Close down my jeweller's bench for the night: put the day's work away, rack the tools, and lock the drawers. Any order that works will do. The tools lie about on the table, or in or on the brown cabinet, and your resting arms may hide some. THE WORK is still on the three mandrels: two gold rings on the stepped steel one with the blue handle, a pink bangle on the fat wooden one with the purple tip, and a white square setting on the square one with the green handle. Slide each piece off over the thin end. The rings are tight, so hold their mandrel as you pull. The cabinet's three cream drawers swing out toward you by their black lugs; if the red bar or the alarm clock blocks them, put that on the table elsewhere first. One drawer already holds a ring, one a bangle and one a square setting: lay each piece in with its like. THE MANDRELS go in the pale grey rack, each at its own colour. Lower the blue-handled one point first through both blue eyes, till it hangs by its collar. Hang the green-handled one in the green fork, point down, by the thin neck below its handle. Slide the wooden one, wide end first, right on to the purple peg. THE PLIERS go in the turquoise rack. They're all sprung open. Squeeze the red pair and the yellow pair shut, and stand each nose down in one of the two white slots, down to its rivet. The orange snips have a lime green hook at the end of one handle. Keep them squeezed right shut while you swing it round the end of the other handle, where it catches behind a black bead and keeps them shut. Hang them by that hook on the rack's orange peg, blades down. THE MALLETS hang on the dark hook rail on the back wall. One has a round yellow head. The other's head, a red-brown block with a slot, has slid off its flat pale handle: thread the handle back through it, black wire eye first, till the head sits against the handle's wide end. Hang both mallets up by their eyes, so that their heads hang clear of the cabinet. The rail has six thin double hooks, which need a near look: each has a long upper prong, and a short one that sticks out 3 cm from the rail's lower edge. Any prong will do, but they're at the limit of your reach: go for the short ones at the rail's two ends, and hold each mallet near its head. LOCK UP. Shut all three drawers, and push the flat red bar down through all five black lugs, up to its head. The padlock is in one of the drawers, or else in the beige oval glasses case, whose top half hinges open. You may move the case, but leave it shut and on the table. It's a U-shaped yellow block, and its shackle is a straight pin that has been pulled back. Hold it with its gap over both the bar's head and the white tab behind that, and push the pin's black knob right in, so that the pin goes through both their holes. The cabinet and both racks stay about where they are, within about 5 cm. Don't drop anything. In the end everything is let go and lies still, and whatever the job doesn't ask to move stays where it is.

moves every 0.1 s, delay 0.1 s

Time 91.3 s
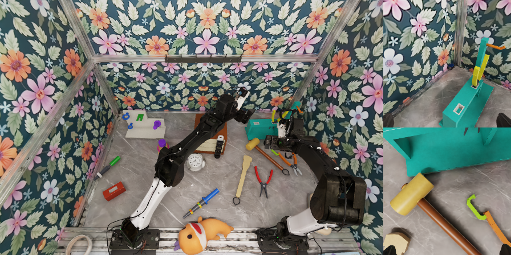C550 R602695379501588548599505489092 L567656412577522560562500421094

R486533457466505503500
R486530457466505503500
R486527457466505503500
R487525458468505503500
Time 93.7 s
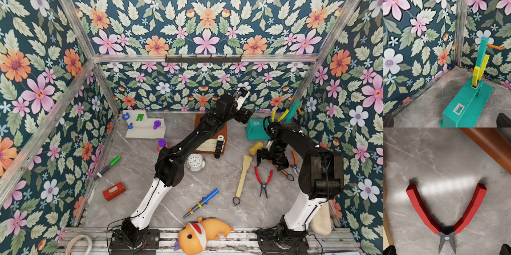C550 R592708355495598481597500477092 L567656412577522560562500421094

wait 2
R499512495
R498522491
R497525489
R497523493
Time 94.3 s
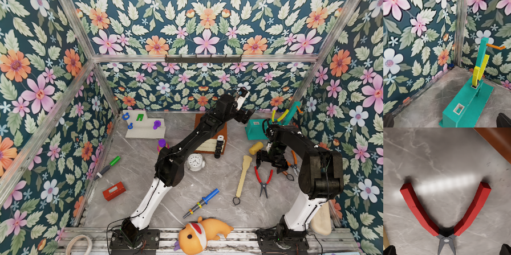C550 R592713351495597478597499477092 L567656412577522560562500421094

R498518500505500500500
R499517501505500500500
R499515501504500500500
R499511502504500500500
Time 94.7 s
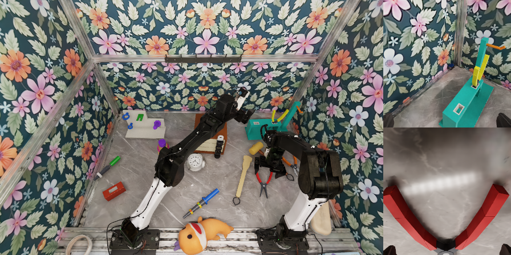C550 R591719350495598478597499477092 L567656412577522560562500421094

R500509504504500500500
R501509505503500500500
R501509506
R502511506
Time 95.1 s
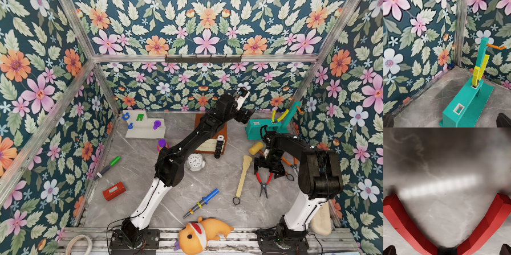C550 R591720351495598481597500477092 L567656412577522560562500421094

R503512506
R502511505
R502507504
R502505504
